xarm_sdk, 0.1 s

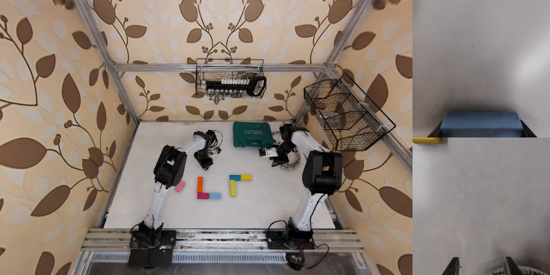R 369 -299 71, 0 20 -98, 100 -1 -1, 40. L 383 87 14, -1 1 -100, -84 -55 0, 60. Camera -127 59 889, 63 1 -77, 1 -100 -1
right.set_servo_cartesian([369.1, -299.0, 71.4, -179.7, -11.7, 89.6])
right.set_gripper_position(362)
left.set_servo_cartesian([382.7, 87.5, 13.9, 179.9, 0.6, -56.9])
left.set_gripper_position(546)

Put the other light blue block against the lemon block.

right.set_gripper_position(364)
left.set_servo_cartesian([382.3, 86.2, 49.4, 180.0, 0.1, -55.5])
left.set_gripper_position(168)
